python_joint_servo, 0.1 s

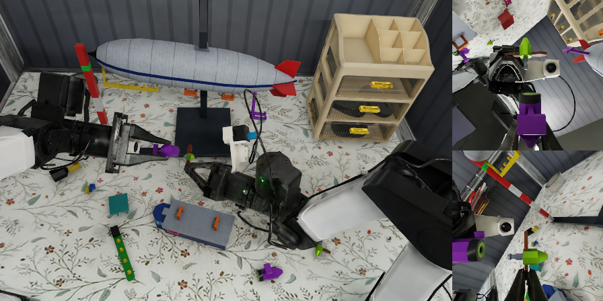R joints 44 97 28 62 -15 49, 277 28 143, 50 86 -12, 49 -40 -78, 3. L joints -14 80 51 -16 70 -99, 263 77 220, 0 -97 -23, 79 -14 59, 21. Camera -122 2 696, 63 -6 -78, -4 -100 5
right.servo_j([0.764, 1.695, 0.490, 1.091, -0.260, 0.850])
right.gripper.move(0.003)
left.servo_j([-0.245, 1.391, 0.892, -0.282, 1.226, -1.730])
left.gripper.move(0.021)

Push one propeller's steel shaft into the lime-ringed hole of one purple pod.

right.servo_j([0.774, 1.752, 0.513, 1.193, -0.251, 0.858])
right.gripper.move(0.000)
left.servo_j([-0.247, 1.387, 0.883, -0.255, 1.228, -1.734])
left.gripper.move(0.011)
